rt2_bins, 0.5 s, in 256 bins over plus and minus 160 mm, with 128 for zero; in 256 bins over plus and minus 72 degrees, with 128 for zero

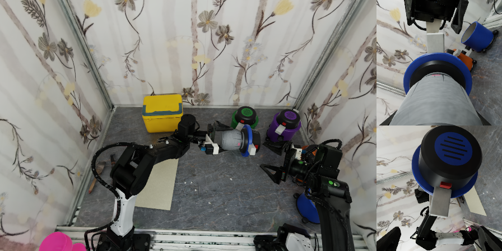R 244 -222 287, 59 76 -28, -35 -7 -93, 98. L 356 -107 232, -6 -100 -6, -47 8 -88, 88. Camera -133 39 920, 63 2 -77, 2 -100 -1

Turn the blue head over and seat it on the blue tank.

0 128 128 128 128 128 128 0 131 126 120 119 121 125 74
